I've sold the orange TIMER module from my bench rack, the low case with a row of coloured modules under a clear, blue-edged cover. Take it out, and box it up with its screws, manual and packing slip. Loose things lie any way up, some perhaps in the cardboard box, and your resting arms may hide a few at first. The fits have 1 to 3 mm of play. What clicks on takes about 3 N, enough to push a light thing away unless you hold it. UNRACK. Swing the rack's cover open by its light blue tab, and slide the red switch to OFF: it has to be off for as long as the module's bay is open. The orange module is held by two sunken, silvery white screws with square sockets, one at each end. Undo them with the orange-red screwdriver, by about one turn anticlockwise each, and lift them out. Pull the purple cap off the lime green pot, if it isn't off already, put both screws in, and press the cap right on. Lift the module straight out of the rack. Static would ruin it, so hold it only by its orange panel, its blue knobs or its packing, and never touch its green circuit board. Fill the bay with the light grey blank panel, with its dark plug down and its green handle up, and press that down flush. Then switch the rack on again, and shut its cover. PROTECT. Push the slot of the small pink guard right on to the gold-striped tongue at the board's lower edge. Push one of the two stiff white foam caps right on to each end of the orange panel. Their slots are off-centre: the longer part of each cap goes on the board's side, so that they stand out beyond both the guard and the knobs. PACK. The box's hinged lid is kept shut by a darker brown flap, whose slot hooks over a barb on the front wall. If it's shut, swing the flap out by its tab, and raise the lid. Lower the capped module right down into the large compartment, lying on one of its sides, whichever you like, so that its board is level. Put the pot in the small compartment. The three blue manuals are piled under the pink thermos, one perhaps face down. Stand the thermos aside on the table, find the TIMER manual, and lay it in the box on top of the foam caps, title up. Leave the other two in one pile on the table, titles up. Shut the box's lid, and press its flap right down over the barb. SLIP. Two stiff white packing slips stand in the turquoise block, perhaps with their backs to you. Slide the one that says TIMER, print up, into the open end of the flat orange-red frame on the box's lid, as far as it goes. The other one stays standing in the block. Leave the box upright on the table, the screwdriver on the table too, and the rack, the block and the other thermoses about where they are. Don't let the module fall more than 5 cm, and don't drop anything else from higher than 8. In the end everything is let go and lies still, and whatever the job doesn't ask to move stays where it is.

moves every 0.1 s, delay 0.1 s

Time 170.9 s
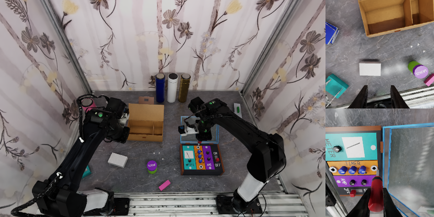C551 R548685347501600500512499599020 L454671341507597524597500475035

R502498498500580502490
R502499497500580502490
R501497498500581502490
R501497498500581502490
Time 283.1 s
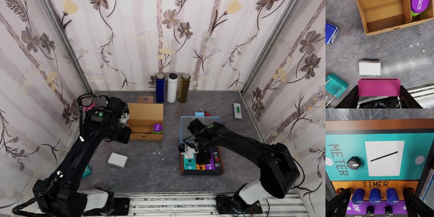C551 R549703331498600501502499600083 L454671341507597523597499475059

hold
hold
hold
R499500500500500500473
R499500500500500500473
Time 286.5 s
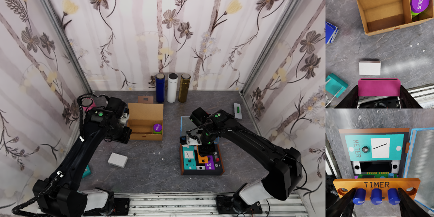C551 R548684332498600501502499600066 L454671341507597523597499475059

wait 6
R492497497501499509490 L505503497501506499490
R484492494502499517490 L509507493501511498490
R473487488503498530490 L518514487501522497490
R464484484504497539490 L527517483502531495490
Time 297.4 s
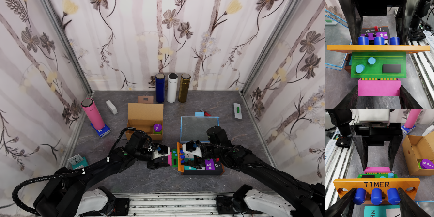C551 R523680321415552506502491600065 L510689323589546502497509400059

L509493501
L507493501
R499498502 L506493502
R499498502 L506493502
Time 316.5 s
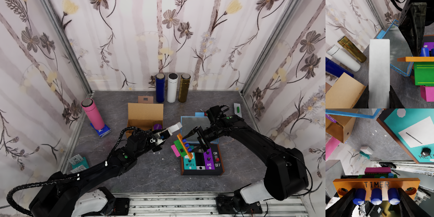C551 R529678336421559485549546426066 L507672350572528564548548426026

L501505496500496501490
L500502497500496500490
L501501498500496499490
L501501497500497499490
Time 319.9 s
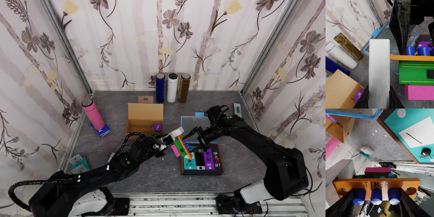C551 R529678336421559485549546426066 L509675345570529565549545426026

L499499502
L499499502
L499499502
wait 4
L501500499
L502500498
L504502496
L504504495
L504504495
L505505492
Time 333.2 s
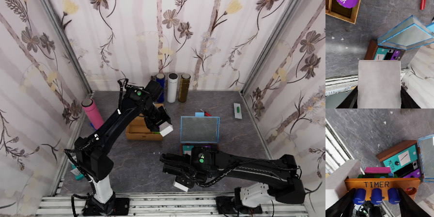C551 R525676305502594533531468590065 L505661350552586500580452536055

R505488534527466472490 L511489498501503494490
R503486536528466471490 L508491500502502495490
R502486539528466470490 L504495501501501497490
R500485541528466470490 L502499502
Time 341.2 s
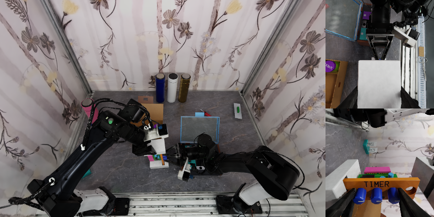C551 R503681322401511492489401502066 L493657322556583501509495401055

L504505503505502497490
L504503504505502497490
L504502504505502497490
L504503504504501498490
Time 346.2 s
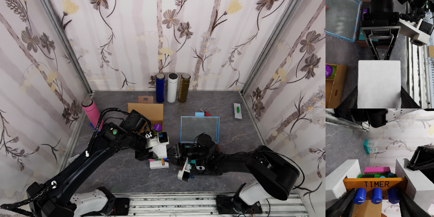C551 R503681322401511492488401503066 L495667323560580505507501400056

R500498500 L501507500
R500498500 L501507500
R500498500 L501507500
R500498500 L501507500
R500498500 L500506499
R499497500 L500506499
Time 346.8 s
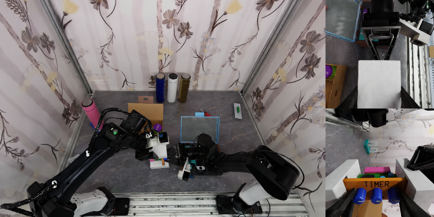C551 R503681322401512492488401503066 L495667323560580505507501400056

R499497500 L500506499
R499497500 L500506499
R499497500 L500507499
R499497500 L500509498
R499497500 L500510498
R499497500 L500511498
R499495500 L500509498
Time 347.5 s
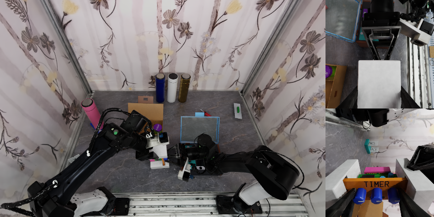C551 R503682322401512493488401504066 L495668323560580505507501400056

R499495500 L500509498498501502490
R499494501 L500508498498501502490
R499494500 L500508498498501502490
R498494500 L500508498498501502490
R499494500 L500508498498501502490
R499494501 L500508498498501502490
R498494500 L500508498498501502490
R507485503498501501490 L500507498
R515477506495502501490 L500505499
R531460511487504500490 L500502499499501501490
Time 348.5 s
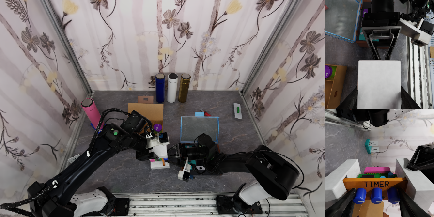C551 R504682322401513493487401505066 L496668324561579506507502400056

R543445515481505499490 L497501498
R548439525470509498490 L491506497498499506490
R548436535459512498490 L480516496498498512490
R546439542449515498490 L470530493497498518514
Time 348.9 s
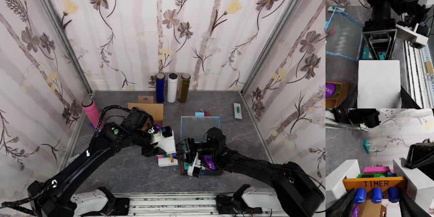C551 R514671324401514493485402512066 L505657326575566506505503400055

R544443544442518498490 L462543487494498524513
R541448544442520498490 L453546479488498527508
R533465539444519496490 L461524472486501519500
R525486527439514497490 L467495486492499509500
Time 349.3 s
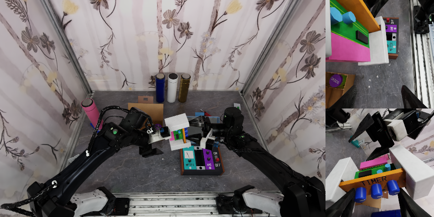C551 R527648341401511507494413549066 L498664326566575509508505400068

R520502523435511497490 L472475500498496501500
R518512523432511498490 L488469529502486490500
R518512525432512500490 L504474547503479481500
R516510523434512501490 L516478563503473474500
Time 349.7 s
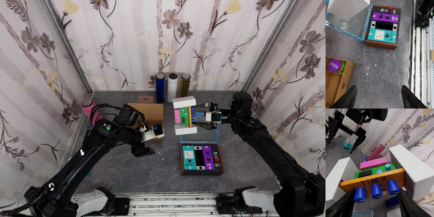C551 R532638352402514516504440580066 L491661329563577512518501402068

R514508522435513503490 L523479574504468470500
R512509523436514504490 L526475581505466468460
R511511524436515504490 L526469585507464466460
R510513526437516505490 L523464590509462466478
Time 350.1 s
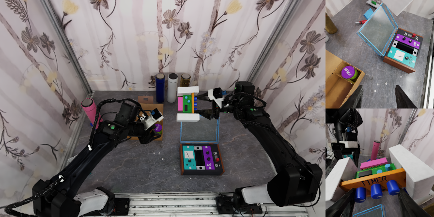C551 R536633362404518521518482597066 L497662348572562532546493411039

R509515527438517505490 L521461591510460466500
R508517527438518506490 L520459591511459466500
R506518527439518507490 L518457589512459465500
R504519528439519508490 L513457582512462467500
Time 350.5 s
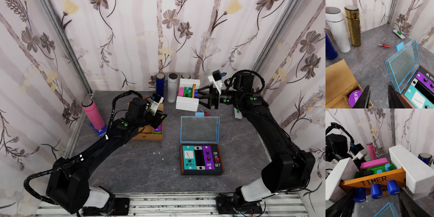C551 R536630375406522527533531589066 L506661375567540563574477436028

R503521529440519508490 L508452576512464469500
R500523529441520509490 L501447553513474476500
R498525529442520509490 L497449532512483483500
R494529528442520510490 L493458516510490489500
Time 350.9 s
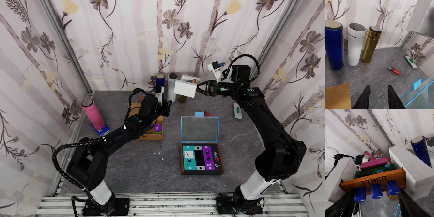C551 R537629385409525533541565564066 L509659391555527579582465455028

R490531529443520510490 L495466511508494493500
R484537529444520511490 L496471508507496495500
R482541529445521511490 L497473507507497496500
R473550528449521511490 L498477506506498496500
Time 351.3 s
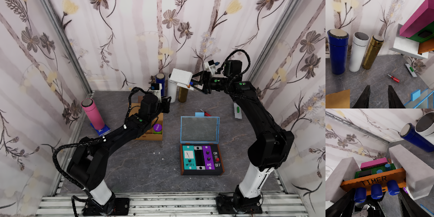C551 R532632397412529538540589523066 L508655393551522583583462459028

R465556527453520510490 L498485504504499498500
R466553522462516507490 L498493502
R472548518470513505490 L499498501
R488533512480510502490 L499500500
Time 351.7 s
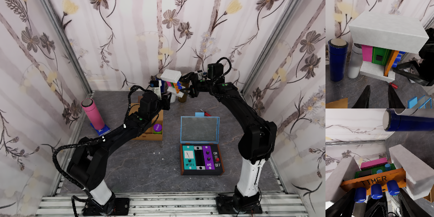C551 R520645404415535539530594482066 L508650394551517584582462458028

R499520507487507500490
R504513503491504499490
R505514500492502498490
R505515499493501497490
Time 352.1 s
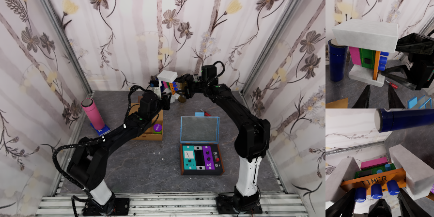C551 R516647407416535541525593472066 L508650394551516584582462458028

R505517498493501497490
R505517498493501497490
R504517498493501497490
R504516498493500497490
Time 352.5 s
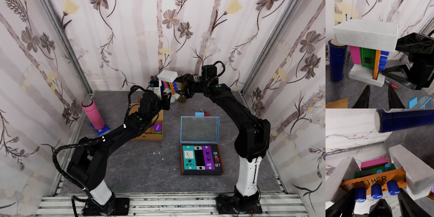C551 R516648407416536541526592471066 L508650394551516584582462458028

R503512498495500498490
R502507498497500499490
R501501498
R500499499
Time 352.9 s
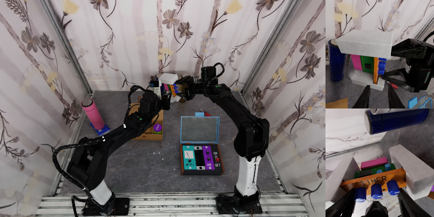C551 R518652407417540539527590465066 L508650394551517584582462458028

R499499499
R499498499
R499498499
R500498499
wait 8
L501501501503500499500
L501502503505501498500
L502506507510504495500
L503513509512505494500
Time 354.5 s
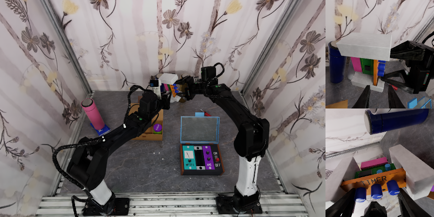C551 R518652407417540539528590466066 L508648395551513585582462456028

L504520509510505496500
L507522508509506497500
R500498499 L508516505509506496500
R500498499 L507514505510506496500
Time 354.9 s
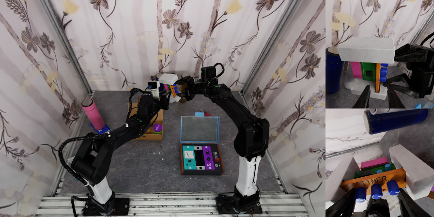C551 R518652407417541539528590465066 L508650398555500583578463449028

R500498499 L506516504509505496500
R500497500 L505518504508505497500
R499496500 L504519504507505497500
R499496499 L504517502505504498500
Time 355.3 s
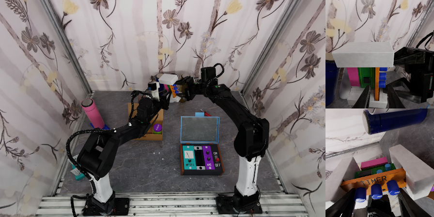C551 R518653407417541539528590465066 L509651400558490581574465443028

R500496499 L503516500502503499500
R500497499 L503516498
R500497499 L503517498
R500497499 L503520498498502501500
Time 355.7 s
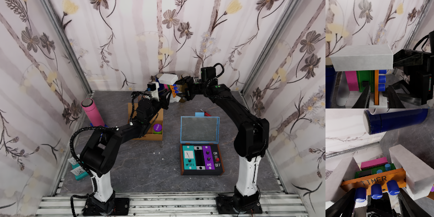C551 R518653407417541539528590465066 L509650400559486580573466440028

R500497499 L503521499497501502500
R500498500 L502520500497501502500
L502514500
L502507499
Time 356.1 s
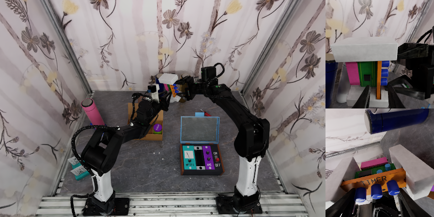C551 R518652406417540539527590466066 L510655400560488579573466440028

L501501499
hold
hold
hold
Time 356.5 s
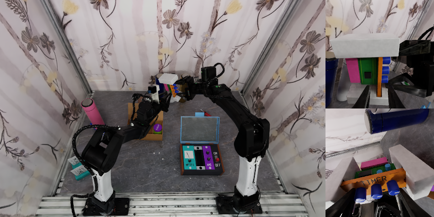C551 R518652406417540539527590466066 L510655400560488579573466440028

hold
L504501504
L507501508
L509499511
L509494512
L508489511
L508490510
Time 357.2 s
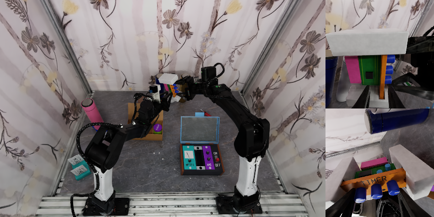C551 R518652406417540539527590466066 L511656403560488579573466440028

L507494508
L508496508
L508497508
L507496507
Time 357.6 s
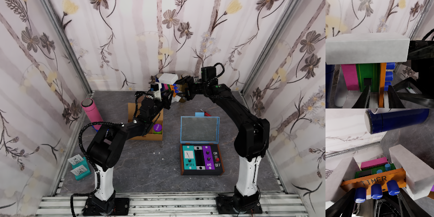C551 R518652406417540539527590466066 L513655405560488579572466440028

L505496505
L504496503
L504496503
L504496503
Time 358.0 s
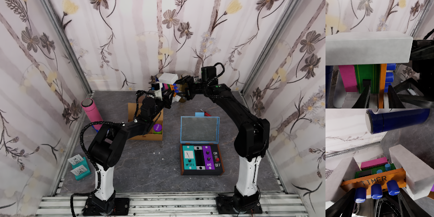C551 R518651406417540539527590466066 L513655405560488579572466440028

L503497502
hold
L499501502
hold
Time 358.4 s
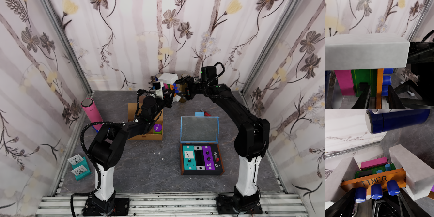C551 R518651406417540539527590466066 L514654406560488579572466440028

hold
hold
hold
L499499500500501501473
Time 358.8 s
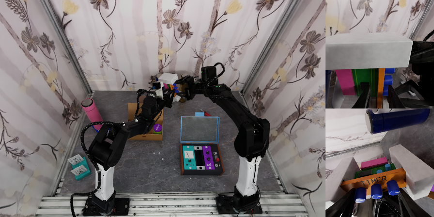C551 R518651406417540539527590466066 L514654406560489579573466440028

L499499500500501501473
L500499500500501500491
L500499499500500499495
L500499499500500499495
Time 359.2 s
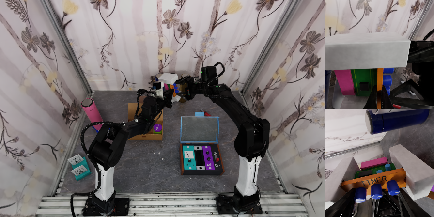C551 R518651406417540539527590466066 L515655406560489579573467440007

L499499500500500499495
R499501499500500500514
R499501499500500500509
R500501500500500500506
L501498499
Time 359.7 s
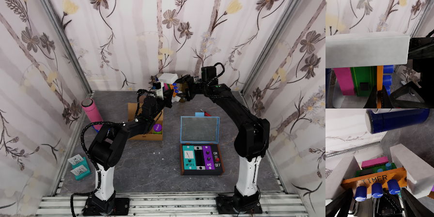C551 R517651406417540539527590466075 L515655406560490579573466441007

L500498499
L500498499
L500498499
R504500498 L500498499
R508498496 L500498499
R518494491 L500498499
R528490486 L500498499
R528489484 L500498499
